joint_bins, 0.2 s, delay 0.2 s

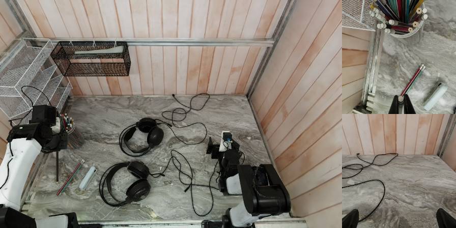R joints 1 89 10 68 3 0, 361 -312 107, 98 -5 -20, -5 -100 1, 94. L joints 6 74 72 -64 -15 3, 289 383 207, 36 30 -88, 17 -95 -25, 7. Camera -115 -65 889, 63 -2 -78, -2 -100 1

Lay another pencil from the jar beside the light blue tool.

128 128 128 128 128 128 255 124 148 129 124 127 137 7
